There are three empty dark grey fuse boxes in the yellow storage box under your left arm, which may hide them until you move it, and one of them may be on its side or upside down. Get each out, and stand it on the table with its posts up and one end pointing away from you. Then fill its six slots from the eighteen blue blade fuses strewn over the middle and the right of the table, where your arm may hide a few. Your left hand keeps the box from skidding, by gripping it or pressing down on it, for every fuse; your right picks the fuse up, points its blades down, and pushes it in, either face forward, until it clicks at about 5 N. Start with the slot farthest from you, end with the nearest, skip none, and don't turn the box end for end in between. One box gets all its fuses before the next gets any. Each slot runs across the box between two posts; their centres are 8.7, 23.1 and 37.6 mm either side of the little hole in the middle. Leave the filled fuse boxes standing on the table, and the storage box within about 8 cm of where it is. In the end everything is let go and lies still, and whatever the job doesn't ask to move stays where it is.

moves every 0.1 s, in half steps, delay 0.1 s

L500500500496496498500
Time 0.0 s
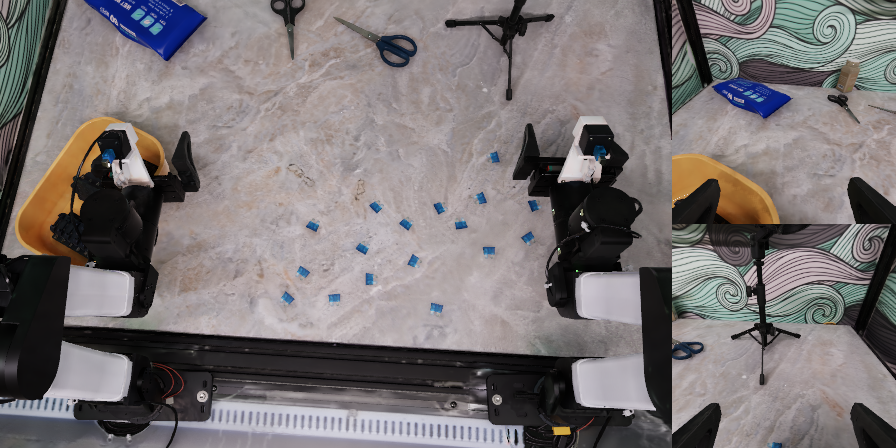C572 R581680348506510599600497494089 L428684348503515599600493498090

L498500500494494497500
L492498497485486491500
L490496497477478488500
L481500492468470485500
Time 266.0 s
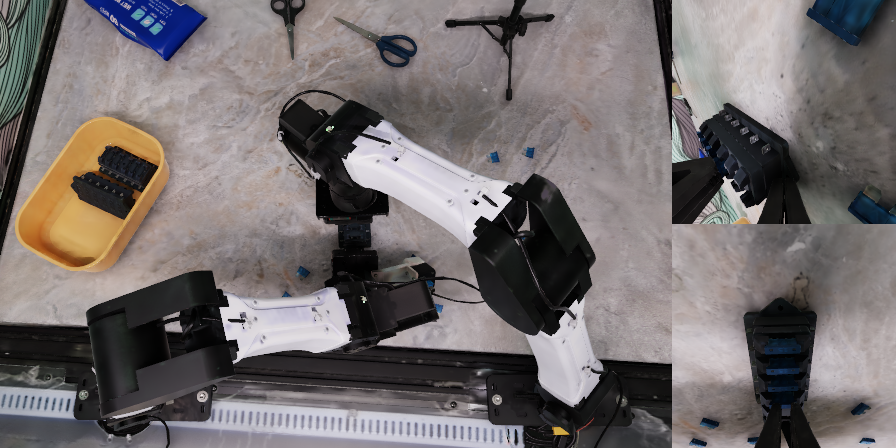C572 R506700319507600497600493502005 L503708311495569572500572431000

R551436489495542507500 L510450499504500481500
R559448502497554510500 L505446491506500477500
R572466515497560510500 L496436482506500475500
R575478525495562511500 L493428475505500471500
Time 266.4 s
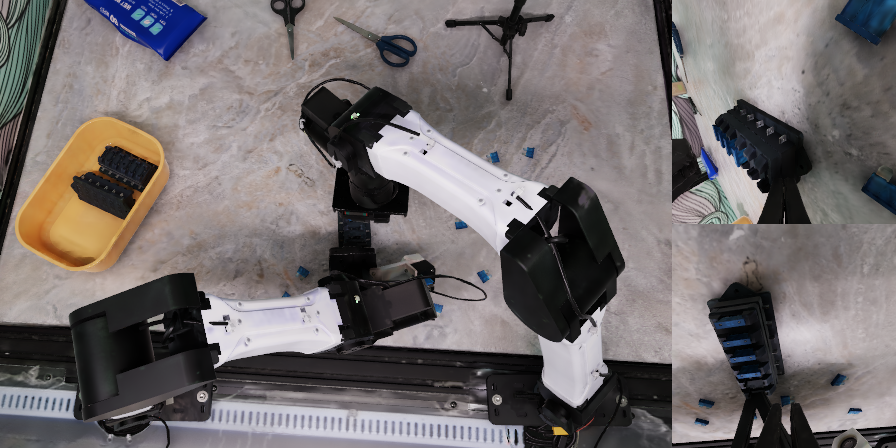C572 R513695318505599491599493486005 L502704311498568573503573432000

R574482537497560510509 L496428482499500472500
R573484545501556512509 L497434488491500473500
R554482537503544512506 L497454494488500481500
R554482537505540512509 L492472499478502482500
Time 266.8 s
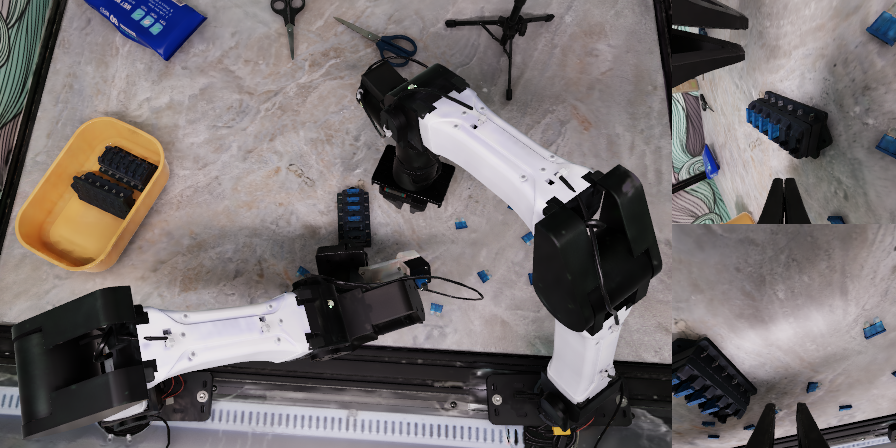C572 R526696323501599486591493459013 L501694309506567574512573433000

R556484541505540512509 L487478507470504483500
R556484541505538512505 L489478509468506481500
R565488548505542510508 L493478509464508479500
R567490548505542510508 L498482504462512480500
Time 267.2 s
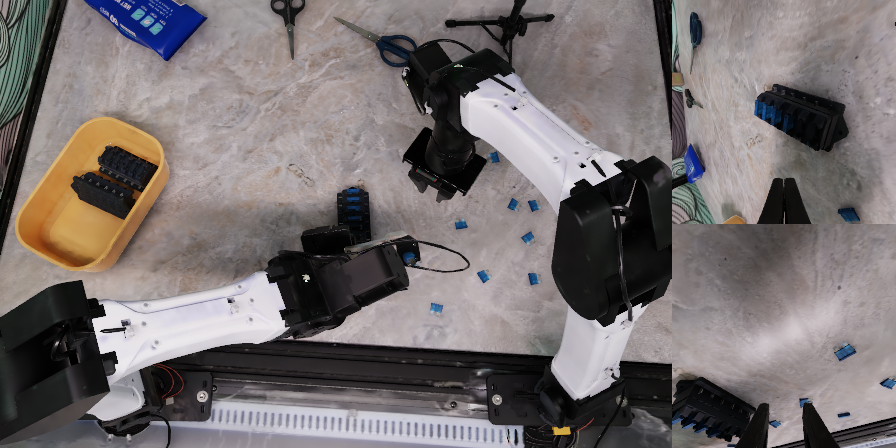C572 R536696329495599485582496443024 L498692313509575566518564425000

R561492544503538508505 L502482504462512480500
R563500544501540508506 L511476505463512475500
R565506548499542508505 L517472506461514472500
R557510547501540508500 L517472504465514473500
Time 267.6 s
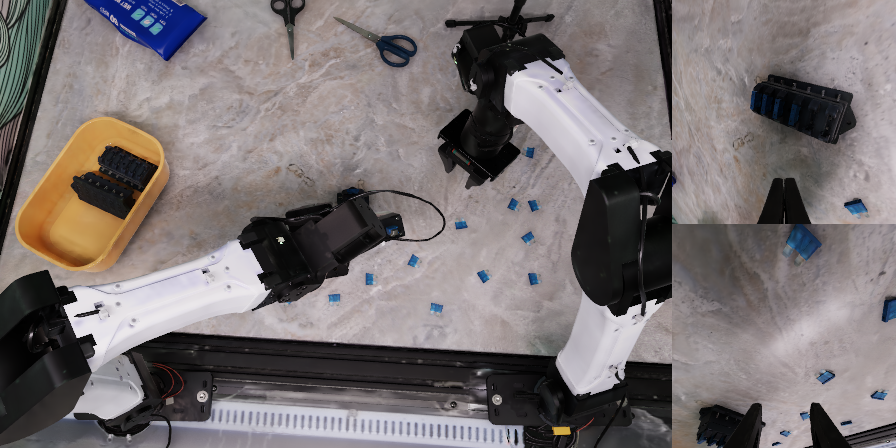C572 R547697335489598486569498428033 L494693317513585551522548415000

R557514553501544508500 L515472509463514472500
R558514555501546508500 L515474509459514472500
R545510548501538508500 L517476504465514475500
R545514546501542508500 L517482504461514474500
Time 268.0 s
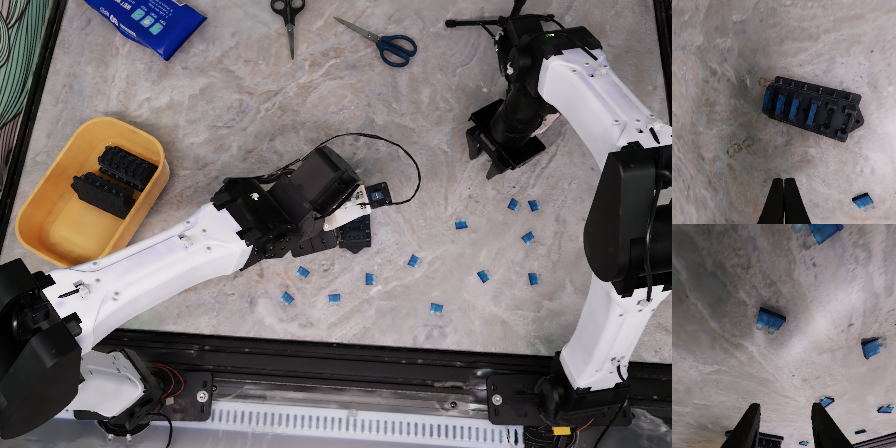C572 R557700341484598487554498416034 L492691323522590537526531409000

R545518544499548508500 L512490501455516474500
R538522542499554508500 L513488509449516471500
R536526541499556508500 L512484515448514467500
R521518530501546506500 L523488512446516465500
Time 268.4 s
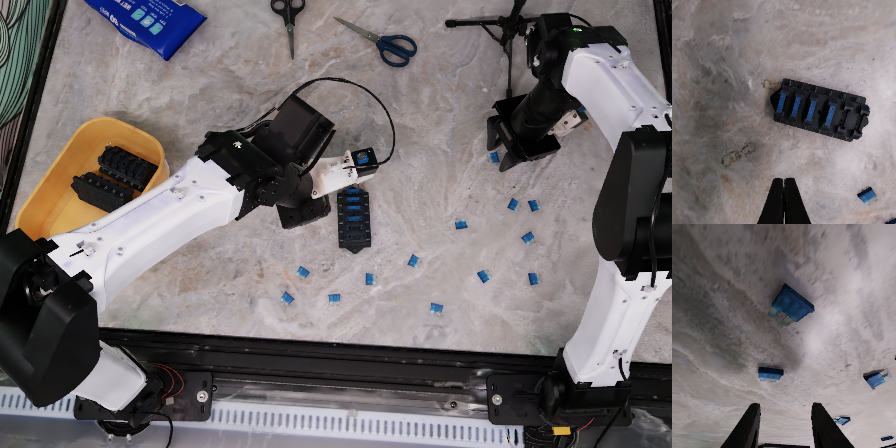C572 R564705346478597489534497406034 L490691329531593519528510404000

R510512521501536506500 L535492509446518465500
R503508512500524504500 L545496510444518463500
R505504506498518504500 L549498509444516463500
R506502503498514502500 L549494511444514463500
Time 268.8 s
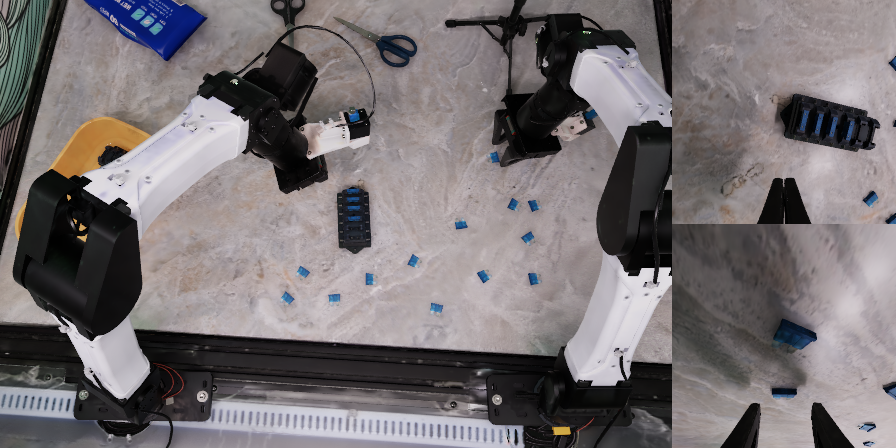C572 R565707349475597493521498402034 L493694337542591496525484404000

R506502503498510502500 L549492509444512463500
R506502501498508502500 L546492501448510465500
R506502501498508502500 L541494490451508469500
R506502501500506500500 L535496472461506474500
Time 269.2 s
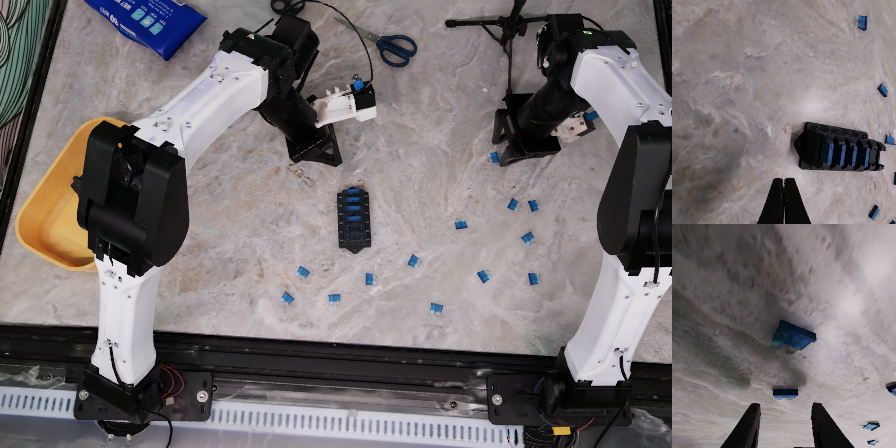C572 R565707349474596493518498402034 L498699345552582476519461410000

R504502502 L533496465472506479500
L527492463480504482500
L525492467486502485500
L523498470487502487500
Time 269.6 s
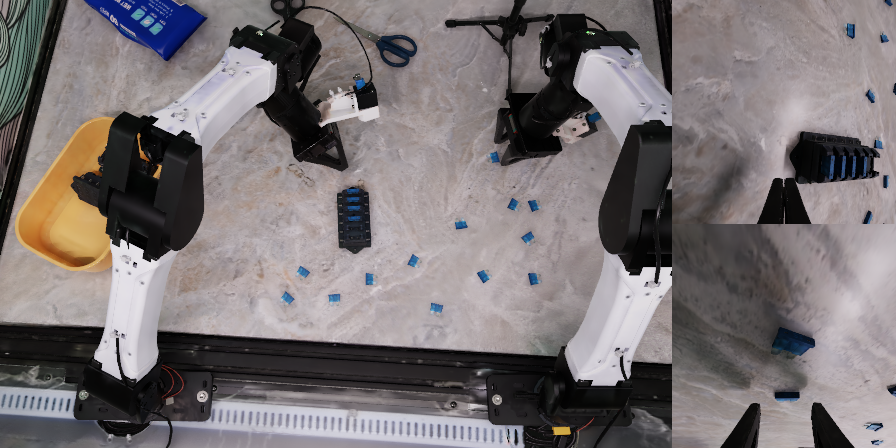C572 R565707350474596494516498401034 L500702343555576467516452414000

L524500474491502487500
L526492479493502487500
L526494477493502487500
L528494477493502487500
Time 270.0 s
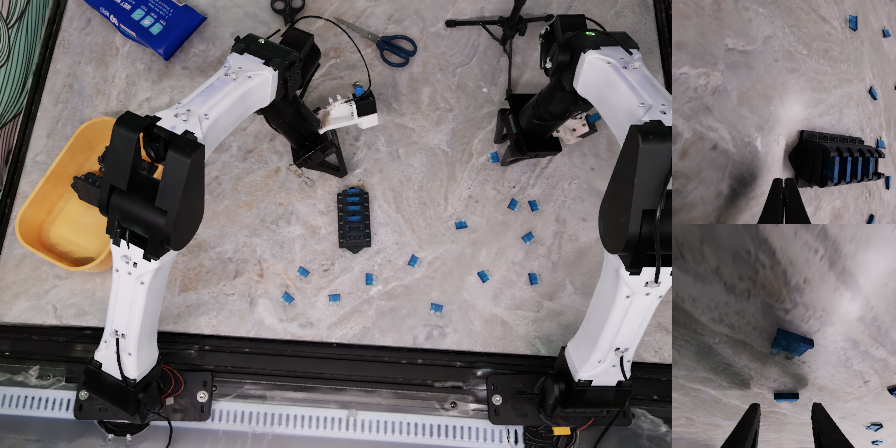C572 R565707350474596494516498401034 L500705342555576466515450415000

L526492477493500489500
L524488480493500489500
L524482482493500489500
L523478484493500487500
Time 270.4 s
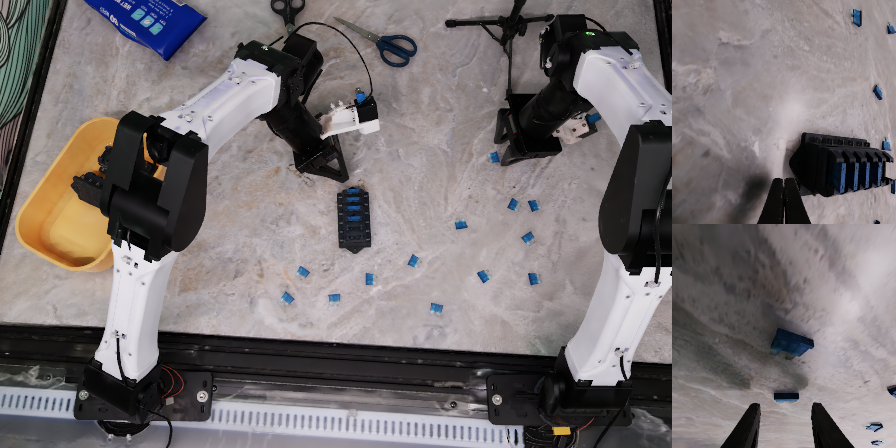C572 R565707350474596494516498401034 L500707341555576465515450415000

L523478484493500489500
L522478482493500489500
L519478484493502489500
L513480489495502490500
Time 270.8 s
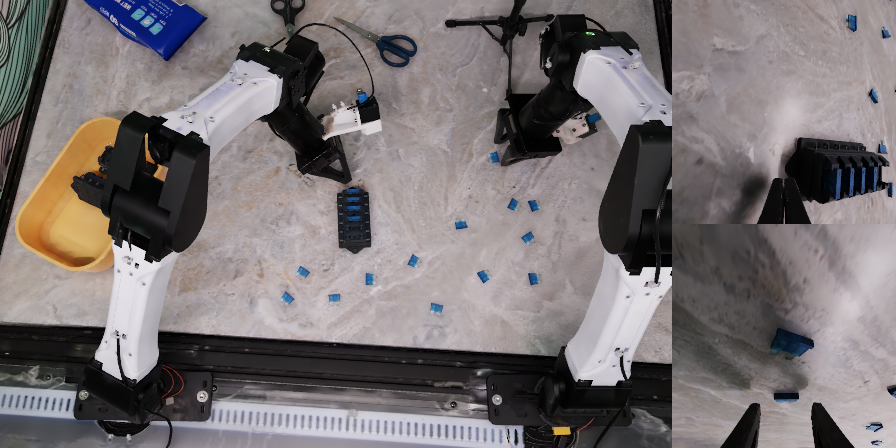C572 R565707350474596494516498401034 L502707340557574464514448416000

L508482495497500494500
L502486498
L500490500
L498492500
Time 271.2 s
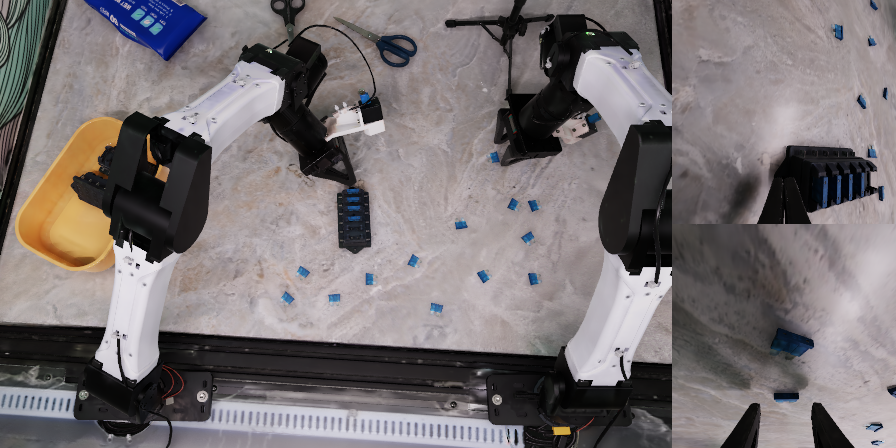C572 R565707350474596494516498401034 L503706339559571462512446417000

L498492502
L498492504
L500492504
L501492506
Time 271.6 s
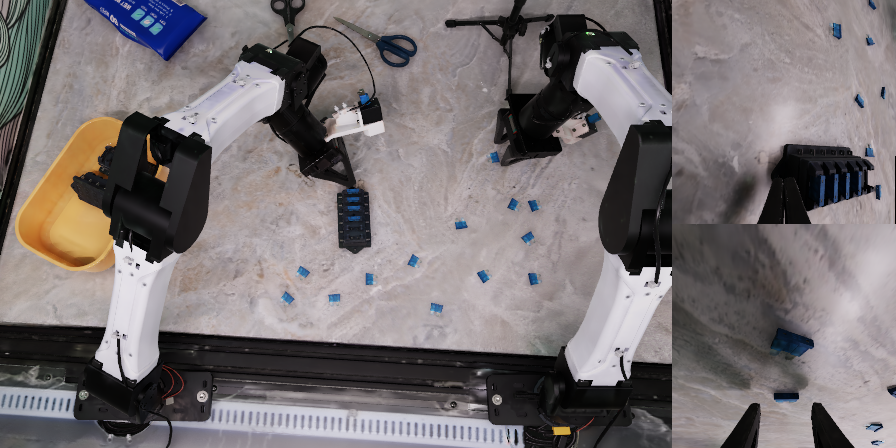C572 R565707350474596494516498401034 L503705338559571462512445417000

L501494506
L500496504
hold
hold
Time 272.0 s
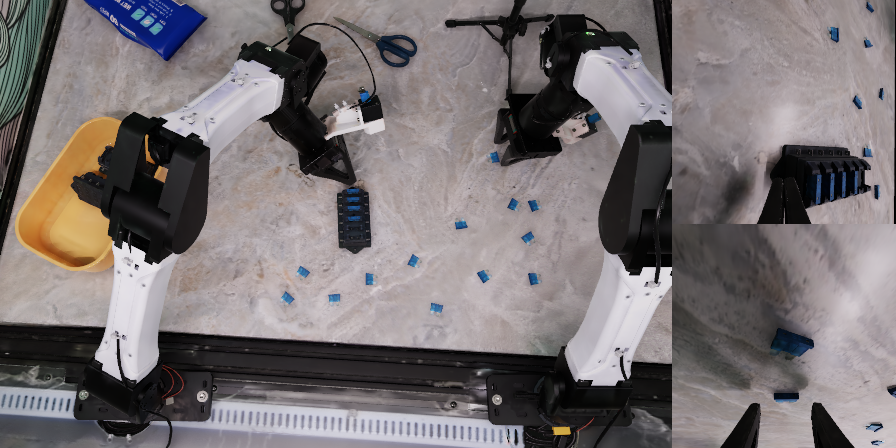C572 R565707350474596494516498401034 L503704339560571462512446417000

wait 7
R500500500 L500502500
R500502500 L502502498
R500506500 L506504495498502498500
R500512500 L507504493
R500514500 L507506491
R500514500 L509508489496502496500
R500514502 L507510489494502497500
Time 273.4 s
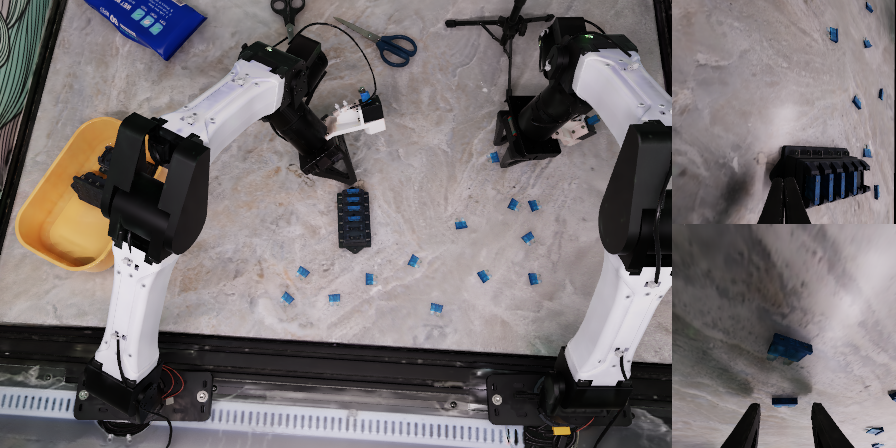C572 R565708349474596494516498401034 L504704338559571462512446417000

R500512502 L507514489494500499500
R500510502 L505518489492500499500
R500510500 L505522489492500499500
R500510498 L503524488490502499500
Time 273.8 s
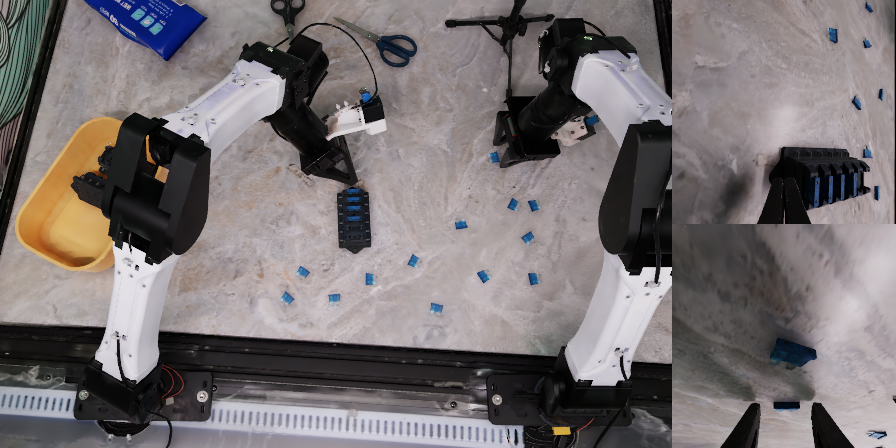C572 R565709350474596494516499401034 L504704338559571462512446417000

R500508498 L503528488490500499500
R500506500 L503530486488500501500
L503534486488500501500
L503534486488500501500
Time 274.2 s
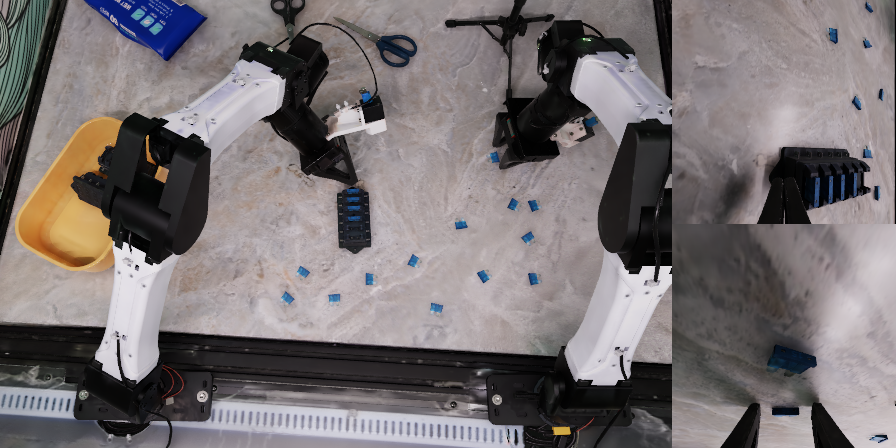C572 R565710350474596494516498401034 L504704338559571463512446416000

L503534486488500501500
L503534486488500501500
L503534486488500501500
L503530486488500501500
L501518490492500499500
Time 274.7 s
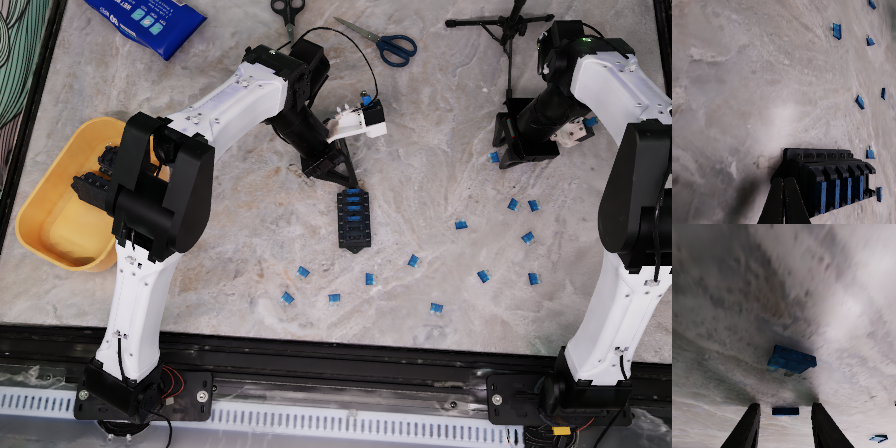C572 R565710350474596494516498401034 L504707338559571461512444418000

L497512494496500500500
L492518499500502504500
L492516501
L488522501501502508500
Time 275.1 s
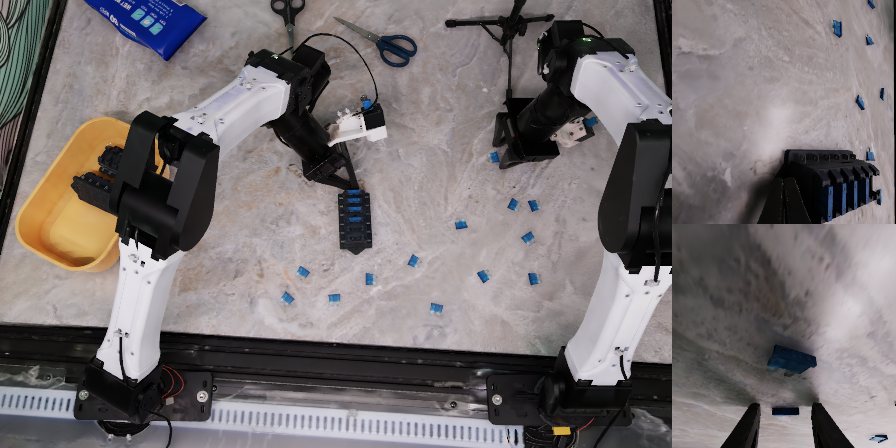C572 R565710350474596494516498401034 L504708337560569459512442419000

L486528503503502510500
L482532504503502512500
L482532504503502512500
L480538504503502514500
L476542504504502516500
L476542504504502516500
L476542504504502516500
L476542504504502516500
L476542504504502516500
L476542504504502516500
L476542504504502516500
L476542504504502516500
L476542504504502516500
L476542504504502516500
R500500500500500500473 L476542504504502516500
R500500500500500500473 L476542504504502516500
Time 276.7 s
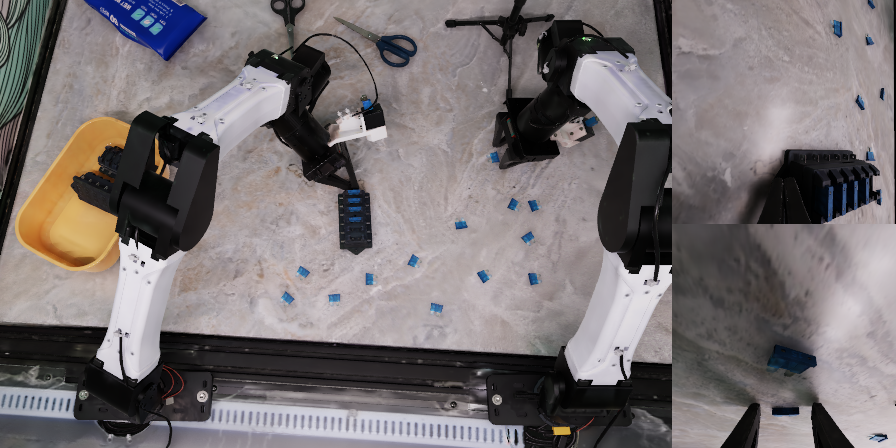C572 R565710350474596494516498401027 L504708337560569459512442419000

R501500494498500500487 L476542504504502516500
R501500494498500500491 L476542504504502516500
R501500494498500500491 L476542504504502516500
R501500494498500500491 L476542504504502516500
R499494494500498498490 L476542504504502516500
R499488492504494496490 L476542504504502516500
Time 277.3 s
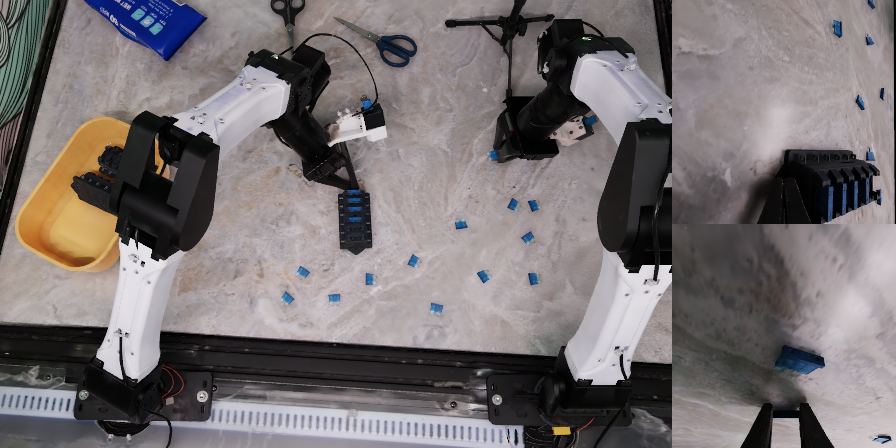C572 R565710350473596494516499401017 L504708337560569459512442419000

R495474490513486487490 L478542504504502516500
R493458487522478480490 L476542504504502516500
R486442479529472473490 L476542504504502516500
R477426486537468470490 L476542504504502516500
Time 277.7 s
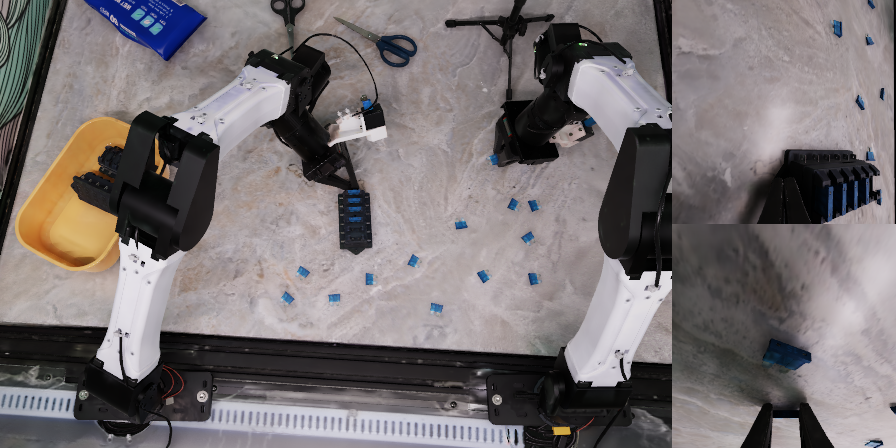C572 R565709347478597495521500402017 L504708337560569459512442419000

R467416493545466469490 L476542504504502516500
R463418496549466469490 L476542504504502516500
R457426488549466469490 L476542504504502516500
R454430484547468469490 L476542504504502516500
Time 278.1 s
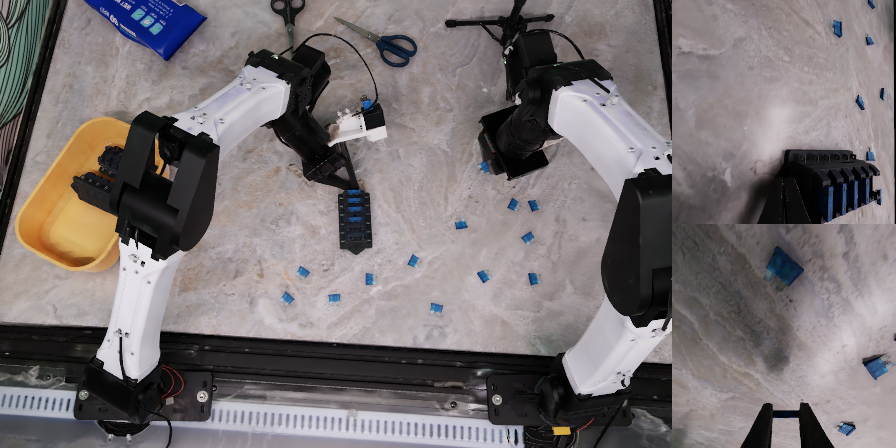C572 R558701341491599507539510409017 L504708337560569459512442419000

R450432483549468471490 L476542504504502516500
R446432483549470471490 L476542504504502516500
R465442495540480480490 L476542504504502516500
R464444498540482480490 L476542504504502516500
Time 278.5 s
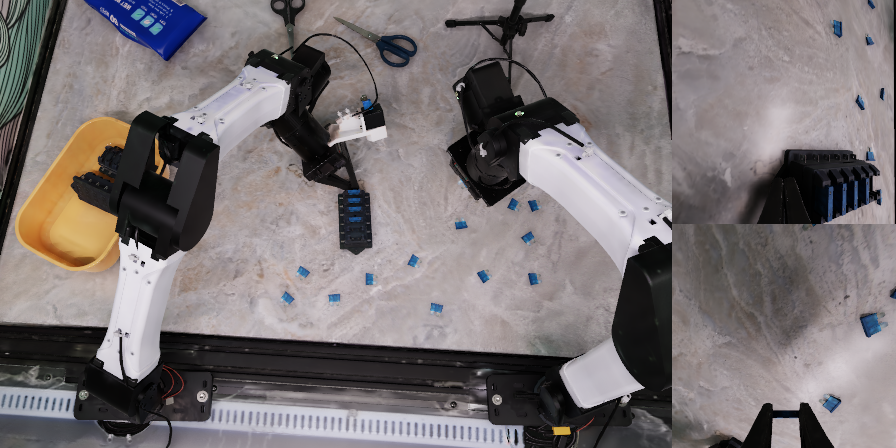C572 R548696334502598522559517421017 L504708337560569459512442419000

R457446492542482480490 L476542504504502516500
R465452491538486482490 L476542504504502516500
R450446487541484484490 L476542504504502516500
R451444489545486486490 L476542504504502516500
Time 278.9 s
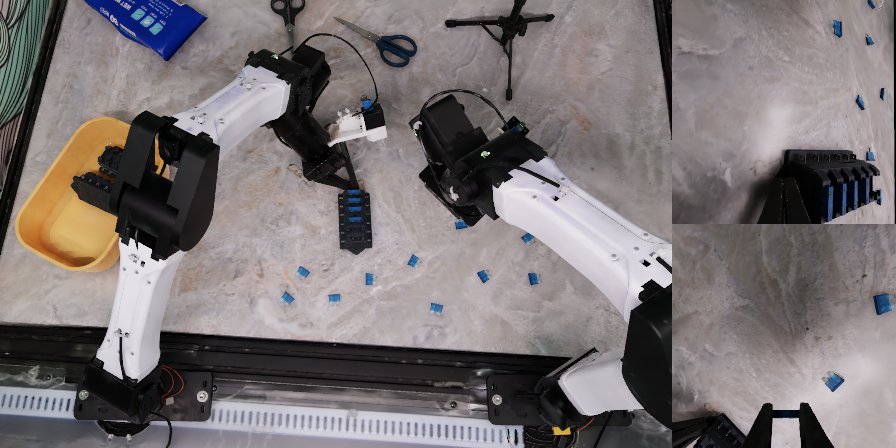C572 R541693329508594534571518432017 L504708337560569459512442419000

R463448492539490488490 L476542504504502516500
R452448487541486488490 L476542504504502516500
R448446487543486488490 L476542504504502516500
R463450492539490490490 L476542504504502516500
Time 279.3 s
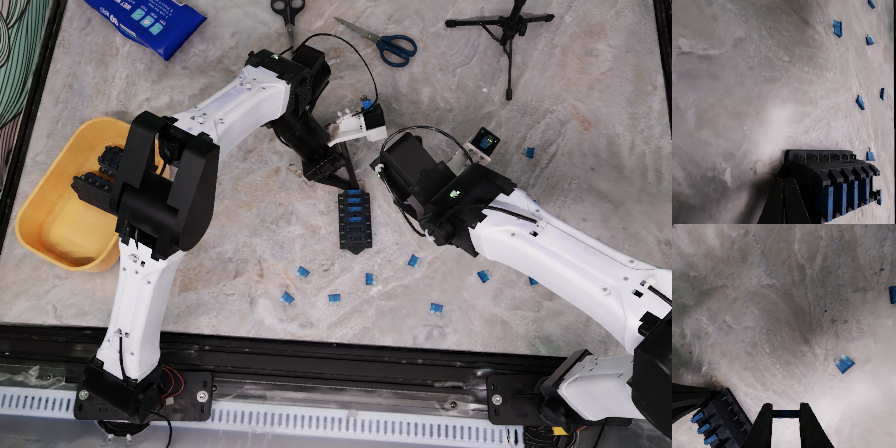C572 R533691324512588546581518444017 L504708337560569459512442420000

R450450487541486490490 L476542504504502516500
R448448485545486488490 L476542504504502516500
R440448482549482485490 L476542504504502516500
R431454477551478483490 L476542504504502516500
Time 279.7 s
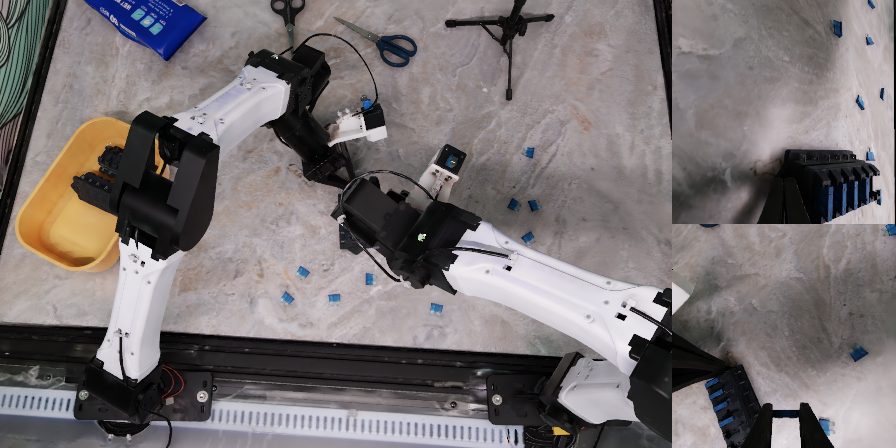C572 R524688318513579560589517458017 L504708337560569459512442420000

R440462486548478481490 L476542504504502516500
R447466491548478481490 L476542504504502516500
R451464497550476481490 L476542504504502516500
R454464501550474479490 L476542504504502516500
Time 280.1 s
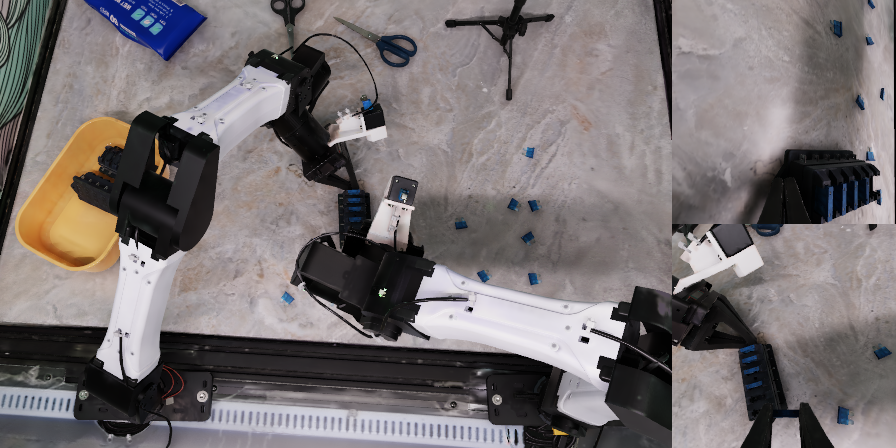C572 R514687313510566574597512477017 L504708337560569459512442420000

R456468506548474479490 L476542504504502516500
R461468512548472481490 L476542504504502516500
R468474519543476486490 L476542504504502516500
R472478523539480490490 L476542504504502516500
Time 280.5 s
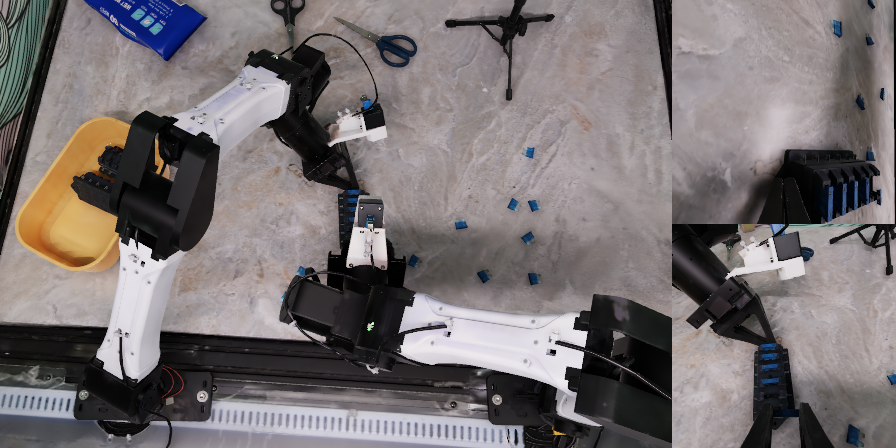C572 R509688312505551586600500494017 L504708337560569459512442420000

R473484527530488499490 L476542504504502516500
R476488524523494506490 L476542504504502516500
R480484520517498510490 L476542504504502516500
R486484517515500513490 L476542504504502516500
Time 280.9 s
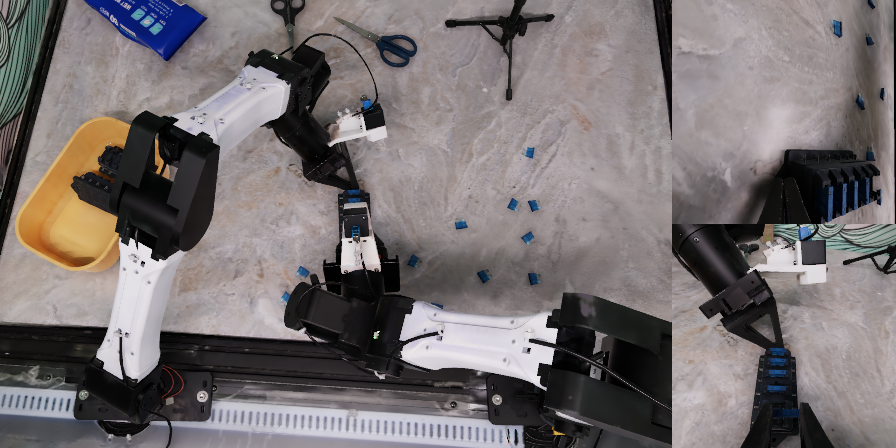C572 R507692314500544590600493503017 L504708337560569459512442420000

R492484519513504513490 L476542504504502516500
R496488519511504511490 L476542504504502516500
R496490517511504511490 L476542504504502516500
R497490514511504511490 L476542504504502516500
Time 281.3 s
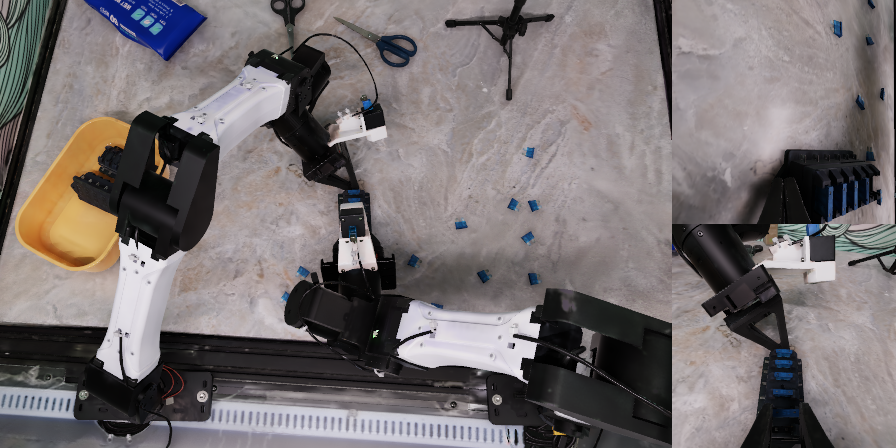C572 R506694315499542591600494504017 L504708337560569459512442420000

R495486513511504511490 L476542504504502516500
R497484510509504511490 L476542504504502516500
R497482510509504511490 L476542504504502516500
R499482510509504509490 L476542504504502516500
